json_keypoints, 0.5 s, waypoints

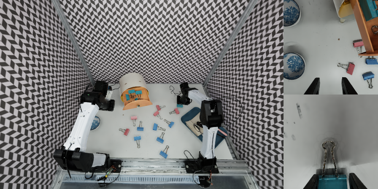R 482 -272 30, 28 -5 -96, -15 -99 1, 45. L 299 280 253, 40 -2 -92, -9 -100 -1, 31. Camera -103 64 880, 63 1 -78, 1 -100 -1
{"right": {"points": [449.2, -265.6, 144.9, 487.1, -239.5, 29.4, 477.5, -303.7, 30.0]}, "left": {"points": [251.1, 282.7, 362.6, 296.7, 254.5, 252.3, 301.3, 305.4, 253.0]}}

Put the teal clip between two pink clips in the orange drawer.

{"right": {"points": [461.1, -264.7, 136.0, 503.0, -238.8, 21.9, 493.5, -302.6, 22.2]}, "left": {"points": [246.0, 281.9, 366.2, 294.1, 251.5, 257.4, 299.3, 303.2, 257.6]}}
